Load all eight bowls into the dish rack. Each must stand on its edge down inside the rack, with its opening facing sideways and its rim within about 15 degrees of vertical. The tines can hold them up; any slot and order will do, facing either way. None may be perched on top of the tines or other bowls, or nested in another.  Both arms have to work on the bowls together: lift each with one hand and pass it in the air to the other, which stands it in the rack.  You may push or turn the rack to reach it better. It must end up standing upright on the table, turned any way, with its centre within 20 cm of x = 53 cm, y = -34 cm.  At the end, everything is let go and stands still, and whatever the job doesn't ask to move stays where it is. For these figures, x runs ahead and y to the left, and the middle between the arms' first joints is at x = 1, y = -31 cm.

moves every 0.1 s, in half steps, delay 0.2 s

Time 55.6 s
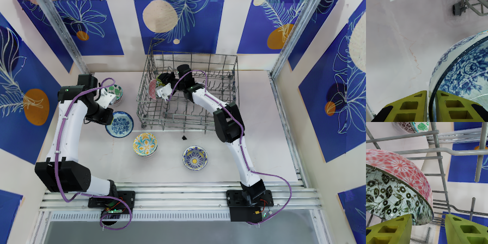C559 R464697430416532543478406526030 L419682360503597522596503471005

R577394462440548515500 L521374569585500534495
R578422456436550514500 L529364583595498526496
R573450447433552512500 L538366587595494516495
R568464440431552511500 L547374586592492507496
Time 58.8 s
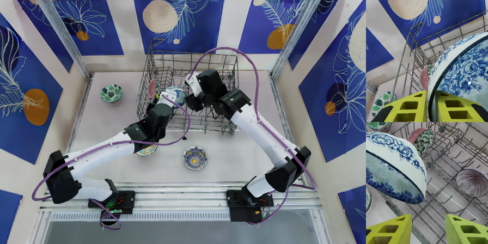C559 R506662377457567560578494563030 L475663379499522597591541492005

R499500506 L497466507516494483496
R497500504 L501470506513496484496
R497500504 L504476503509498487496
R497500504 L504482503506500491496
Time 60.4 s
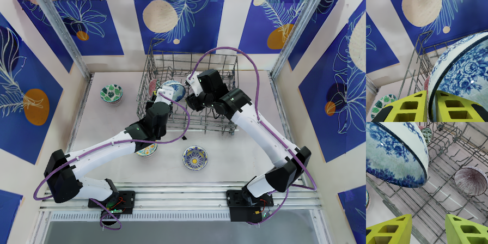C559 R507663378458567561578493562032 L474658381495515599594534500005

R455500555
R468486539505504505500
R481478525505504505500
R491482513505504505500
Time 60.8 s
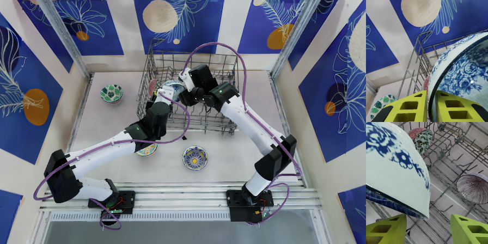C559 R500666386459569559578493562040 L474658381495515599594534500005

R495486507
R495492503
R495494503
R497494504
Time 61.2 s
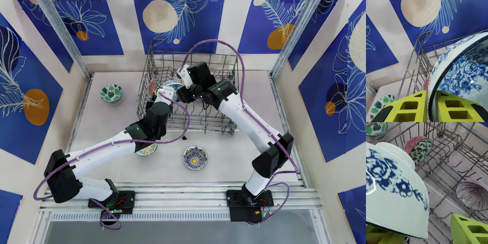C559 R499664388458567561578493562040 L474658381495515599594534499005

R495494503
R495494503
R496494501
R496496499
R496498497
R496500497
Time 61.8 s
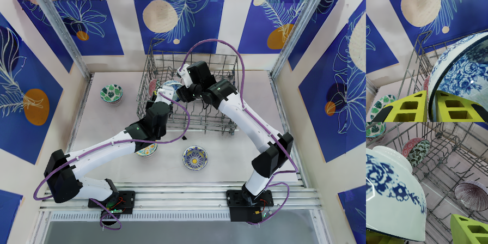C559 R499664389459567562579493561040 L474658381495515599594534499005

hold
hold
hold
hold
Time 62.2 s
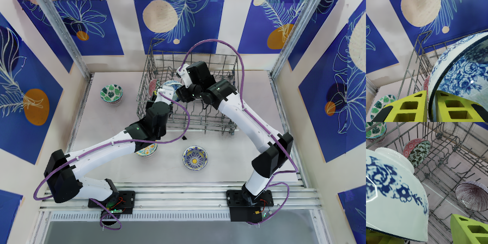C559 R499663388458566562579493560040 L474658381495515599594534499005

R500500500498498498460
R500500500500498498460
R502502500500500498483
R504496499500500502494 L498504498
R506496501500500502494 L498504498
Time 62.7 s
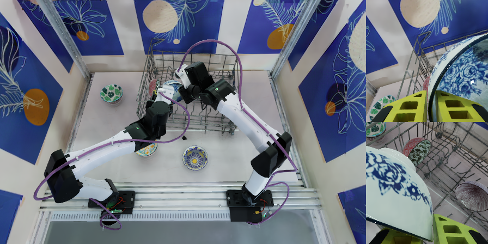C559 R498664388459567562579492561007 L474658382496515599594533499005

R504496499500500502494
R502496498 L498504498
R502496498 L498504498
R502496498
R502496498
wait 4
L498504500
L498504500
L498504500
hold
hold
L498502500500498500540
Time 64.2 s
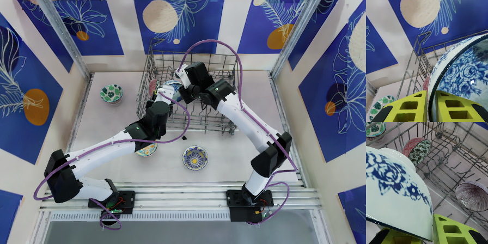C559 R498664388459567562579491561007 L474658382496515599594533499005

L498502500500498502540
L498504500500500502528
R494494497 L500504500
R494494497 L502504498
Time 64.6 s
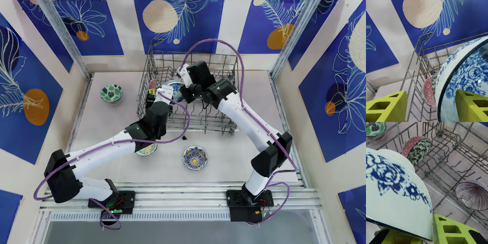C559 R499664389459568561579493561007 L474657382495514599595532501044

R496494499 L504502499
R498494500
R492498519505500497494 L496504469495498507500
R486502540507498495494 L490508437492496511500
R499502569512502488494 L485508418488504510500
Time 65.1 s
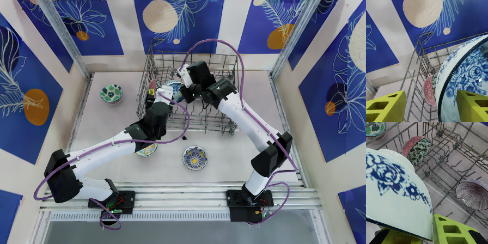C559 R499664389459568561579494561007 L474658381494514599595532501045

R512508596520506481494 L480510415484510509500
R541520607522510472494 L466518431478512510500
R566526614525516466494 L461528440473514511500
R581518611527518462494 L459548449467516512500
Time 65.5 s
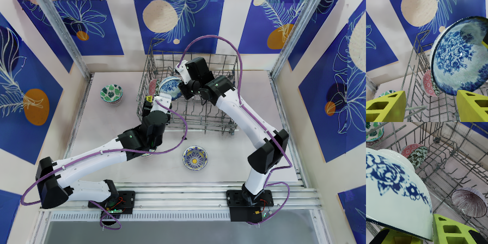C559 R498663394460566564579489560007 L473655370499517599595532495045

R584510605529518463494 L462562452461522513500
R588508596528518461494 L463584456451524511500
R593516589524520458494 L463604456443524512500
R598530582519522455494 L456628463431518509500
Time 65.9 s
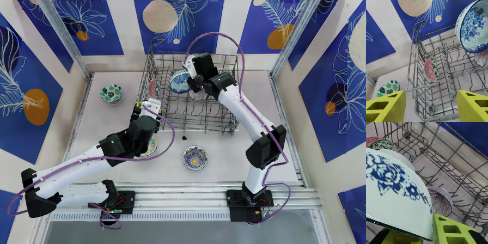C559 R511664406476564573581471551007 L465656362506527596593532485045

R606542575515522452494 L456644463424516506500
R610546566511524451494 L455654469416508500500
R613544560511524451494 L459658470413502496500
R614534552511524451494 L465652471413496488500
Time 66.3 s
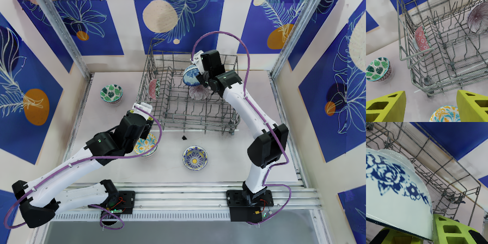C559 R525664415494559581579453540007 L457670359510552585592528472045

R617528549513526452494 L471652472414492484500
R617526538511526455494 L471644468415488478500
R616524532512526458494 L474630465418486470500
R600530521509524465494 L477614459422480463500
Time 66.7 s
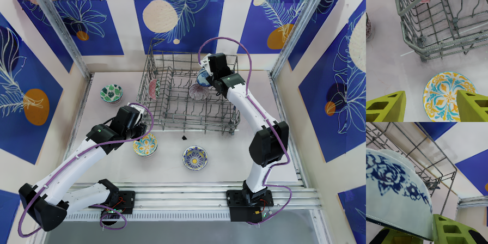C559 R541671420515556582571436531007 L447690359507579561595513472045

R587536514508520471494 L482604454422478459500
R559532509508516479494 L485590448427474456500
R543530508507512485494 L486578444429470456500
R529522506508508489494 L488558443438472460500
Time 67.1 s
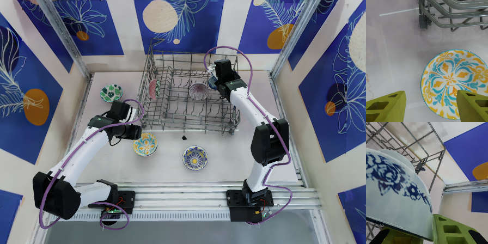C559 R554680422530553579563426525007 L440706357514593534599491486045

R526520505505506493494 L492544444446474463500
R524516504505506493494 L500530447459480470500
R524508504505506493494 L505522452466486475500
R523502506505506493494 L510516457471492482500
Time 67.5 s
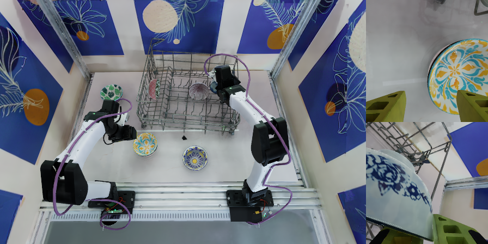C559 R556687421532553579561425525007 L434713354525595517596474506045

R524502504503506493494 L511514461472494485500
R522500504503506493494 L511514463474496487500
R524500504503506493494 L510514467476496489500
R524498504503506493494 L510512467478496490500
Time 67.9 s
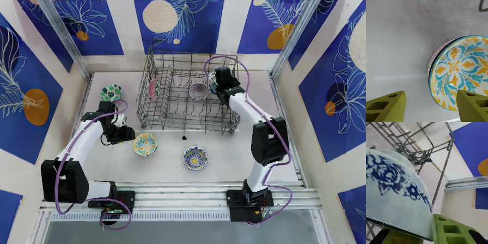C559 R556688421532552579561425525007 L434714353529595514595469511045

R522498504503506493494 L510512469480498490500
R522496504503508493494 L510512469480498490500
R522498504503508493494 L509510473481498492500
R522498504503506494494 L506506479487498495500
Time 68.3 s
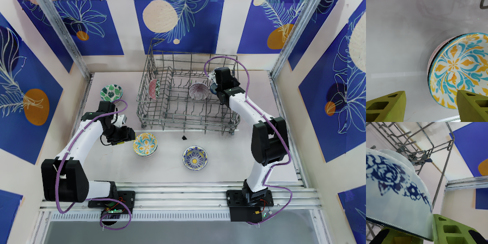C559 R556688421533552579561424525007 L434715351531594511594468513045

R516502503501504496494 L505502487493500497500
R508502501 L501500492
hold
R496502501
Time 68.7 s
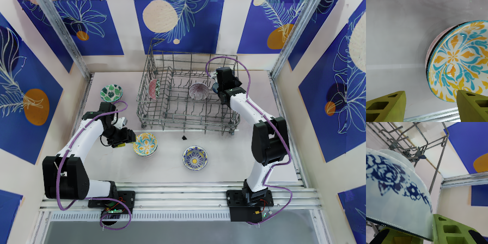C559 R559688422536550579559423522007 L435715349533594505593466515045

R496502501
R496502501
R496502501
R498502502
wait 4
R493508503501500506494 L499498496495468507500
R491516506502500513494 L498498489488436512500
R491524506501500518494 L506490479489418516500
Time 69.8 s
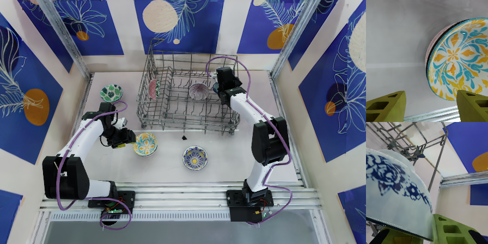C559 R559688422537550579559422522007 L435716348534594504592466518045

R488532508502500523494 L513480474497416518500
R492536509501500518495 L513472474503416515500
R499542508501500515494 L509472475506412511500
R501550506498500510494 L504476480507410505500
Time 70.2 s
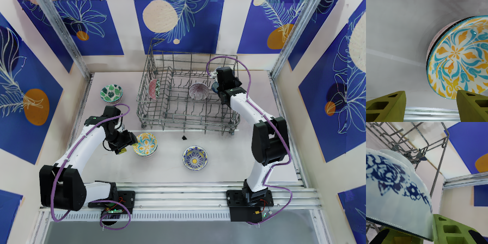C559 R558688422533550580564426520007 L438714342526596509582473551045

R499558504497500507494 L502478480510408502500
R497558504495500507494 L503480493514408492500
R496560501495500507494 L509480504521410488500
R495556505495500507495 L516500513521430486500
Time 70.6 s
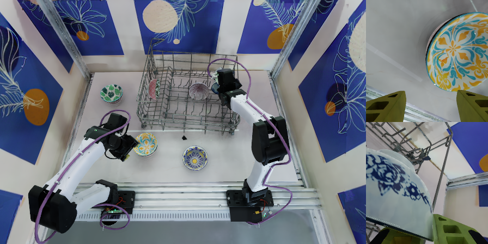C559 R558691422533551580565426520007 L441711337522596519561472574045

R497554507495500507494 L526516523523452486500
R496550509495500507494 L522528533520468490500
R498548510494500509494 L518530542518480493500
R499544508495500507494 L514528545517486497500
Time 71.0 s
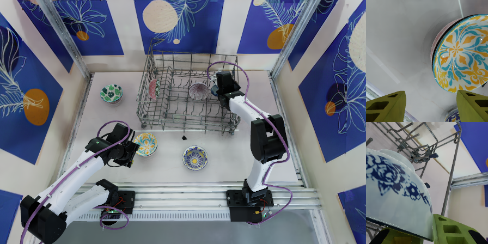C559 R558696423533552579565427521007 L444714334520594527537467587045

R499540508495500507494 L510530543514490501500
R499536506497500507494 L507522536514494503500
R497532506497500507495 L506514532512494502500
R499532506497500507494 L505504529514496503500
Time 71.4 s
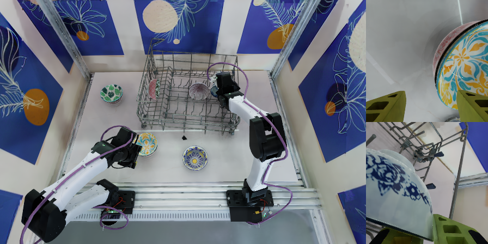C559 R558699424532553578565428522007 L445722335520594528531467589045

R499534506497500507494 L503502525512496502500
R499532504495500505494 L502500523512496502500
R499530504495502505494 L500496520512496502500
R497528504497502506494 L502494521512498502500
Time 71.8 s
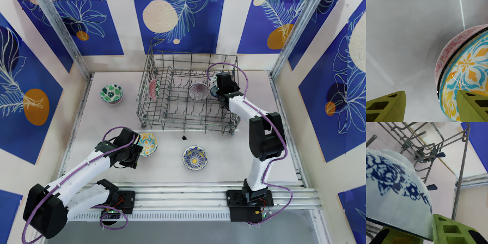C559 R558699424532553578566428523007 L446724336519594527531468589045

R498526502497502506495 L502492521512498502500
R498524502497500506494 L502492521512498502500
R498520502 L500492520512496502500
R500516502 L501492518510498502500
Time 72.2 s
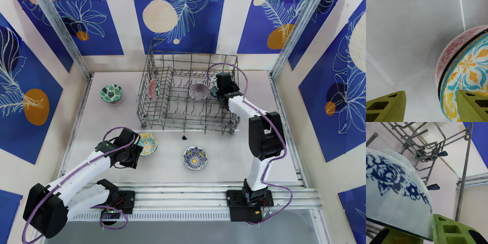C559 R558701424532554578566429523007 L446725336519594528531467589045

R500510500 L500494512508498501500
R500506500 L500496508
L499498504
R500504498
